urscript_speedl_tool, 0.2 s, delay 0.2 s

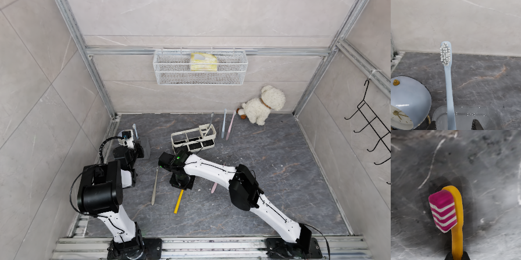R -47 870 374, 0 100 1, 96 0 -27, 8. L -281 757 561, -1 23 97, 100 -5 2, 26. Camera 885, 1 77 64, 100 -1 0

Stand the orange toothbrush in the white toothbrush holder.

speedl(in_tool([0.086, -0.003, -0.106, 0.14, 0.43, -0.14]), a=5) # right
rq_move(255) # right
speedl(in_tool([-0.043, 0.020, -0.078, 0.04, -0.39, 0.01]), a=5) # left
rq_move(184) # left
